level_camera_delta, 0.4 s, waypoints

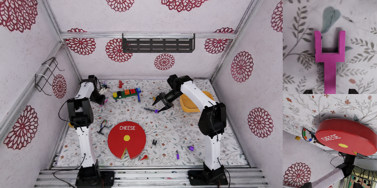R 97 708 478, -71 67 -24, 55 31 -78, 46. L -303 847 614, 6 99 14, 91 0 -40, 39. Camera 885, 0 77 64, 100 0 0

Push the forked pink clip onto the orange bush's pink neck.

R500500500500500500501 L501522505501500500499
